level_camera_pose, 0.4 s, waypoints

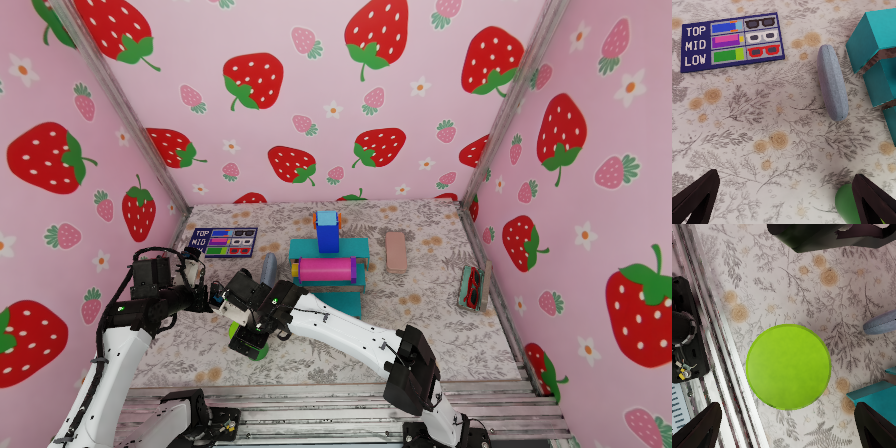R -220 706 272, -46 87 15, 32 1 95, 96. L -364 700 375, 11 77 63, 99 0 -17, 96. Camera 900, -2 76 65, 100 2 0
R445677318454587515532501595096 L409675344511577563599500483096

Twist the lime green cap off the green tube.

R439684320452586516532500595096
